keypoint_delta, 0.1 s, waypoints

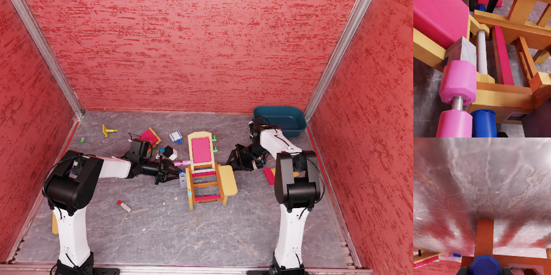R 111 808 508, -61 79 -3, 13 7 -99, 21. L -89 818 480, 93 37 2, 12 -24 -96, 18. Camera 872, 2 78 63, 100 -2 0

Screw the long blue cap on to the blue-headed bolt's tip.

R498507520508506432505482446 L501500498499502504501499492
